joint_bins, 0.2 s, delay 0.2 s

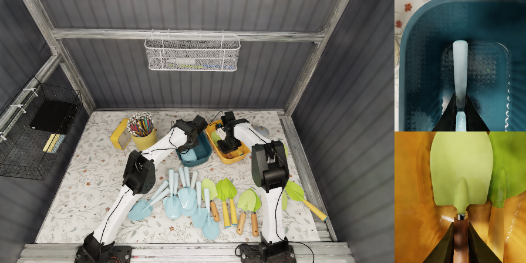R joints 14 127 99 -51 -1 -10, 455 -189 24, 17 7 -98, 41 -91 0, 23. L joints -37 151 141 -67 -22 -56, 480 16 34, 39 16 -90, 36 -93 -1, 16. Camera -106 -40 893, 62 -1 -79, -1 -100 0

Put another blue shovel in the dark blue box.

128 128 128 128 128 128 104 128 127 127 128 129 129 71
